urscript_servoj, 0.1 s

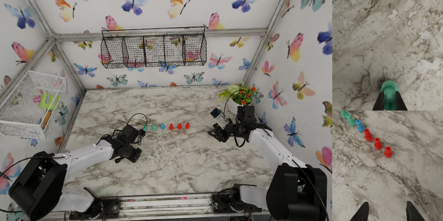R joints -6 73 45 -32 -33 -42, 301 -244 132, 48 51 -71, 71 -70 -2, 48. L joints -34 83 41 -29 0 -1, 232 144 40, 27 -18 -95, -57 -82 0, 17. Camera -101 -6 808, 62 -1 -78, -4 -100 -1
servoj([-0.1053, 1.2810, 0.7908, -0.5589, -0.5829, -0.7402]) # right
rq_move(124) # right
servoj([-0.5986, 1.4465, 0.7100, -0.5062, 0.0056, -0.0118]) # left
rq_move(210) # left

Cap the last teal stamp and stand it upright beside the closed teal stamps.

servoj([-0.5965, 1.4657, 0.6919, -0.4692, 0.0088, -0.0114]) # left
rq_move(255) # left
